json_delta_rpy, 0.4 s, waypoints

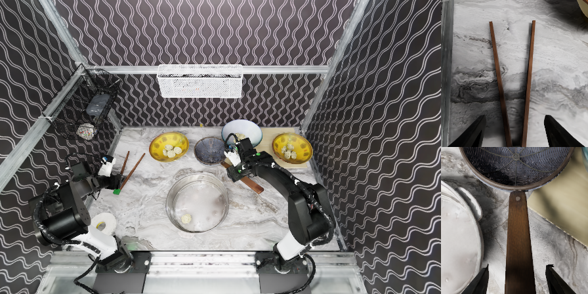R 347 -133 124, 36 29 -89, 59 -81 -2, 61. L 354 435 66, 68 -11 -73, -16 -99 0, 68. Camera -124 -68 892, 63 0 -78, 0 -100 0

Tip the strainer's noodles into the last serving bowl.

{"right": {"position": {"x": 2.2, "y": -0.1, "z": 69.0}, "rotation": {"roll": 0.0, "pitch": -1.1, "yaw": 0.0}, "grip": 0.66}, "left": {"position": {"x": -0.7, "y": -0.2, "z": -0.3}, "rotation": {"roll": -0.1, "pitch": -0.1, "yaw": 0.3}}}
